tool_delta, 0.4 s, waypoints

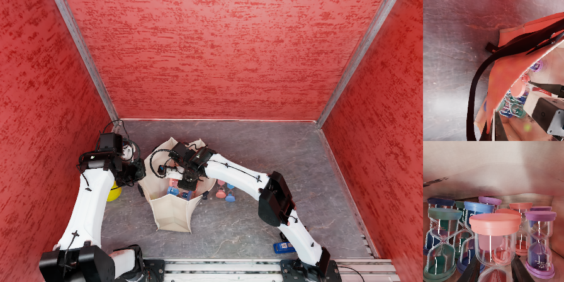R -96 779 417, -33 93 15, 11 -12 99, 34. L -237 682 397, 24 88 41, 92 -34 20, 2. Camera 888, 2 77 63, 100 -2 0

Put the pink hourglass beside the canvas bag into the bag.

R499500520496498502495 L500500500500500500498
